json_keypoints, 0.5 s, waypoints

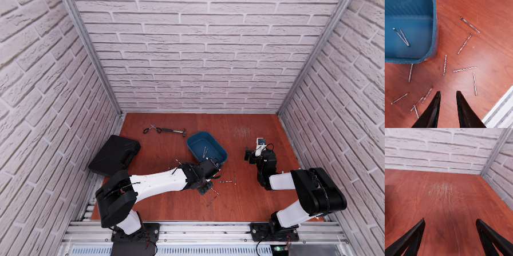R 386 -297 91, 93 -9 -36, -6 -99 10, 89. L 196 0 92, 30 -29 -91, -80 -60 -7, 27. Camera -115 71 882, 64 -1 -77, -1 -100 1
{"right": {"points": [274.6, -286.5, 134.4, 389.1, -242.9, 85.8, 383.0, -351.1, 96.6]}, "left": {"points": [160.1, 34.9, 200.8, 177.6, -13.8, 90.0, 215.3, 14.6, 93.6]}}

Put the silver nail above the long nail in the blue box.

{"right": {"points": [274.6, -286.5, 134.4, 389.1, -242.9, 85.9, 383.1, -351.2, 96.7]}, "left": {"points": [165.8, 26.2, 169.5, 190.9, -28.3, 62.9, 230.3, -2.4, 69.5]}}
